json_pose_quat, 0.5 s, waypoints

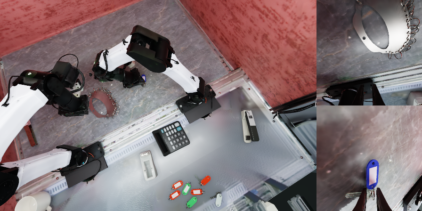R 214 -104 18, -9 -57 -81, -23 -78 58, 12. L 146 183 123, -8 4 -100, -30 -95 -2, 11. Camera -142 -30 714, 27 -12 -95, -47 -88 -2
{"right": {"position": [0.214, -0.104, 0.018], "rotation": [0.305, 0.944, -0.127, -0.009], "gripper": 0.012}, "left": {"position": [0.146, 0.183, 0.123], "rotation": [0.014, -0.987, 0.152, 0.043], "gripper": 0.011}}

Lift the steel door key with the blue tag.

{"right": {"position": [0.214, -0.101, 0.020], "rotation": [0.294, 0.947, -0.128, -0.006]}, "left": {"rotation": [0.015, -0.987, 0.152, 0.044], "gripper": 0.009}}
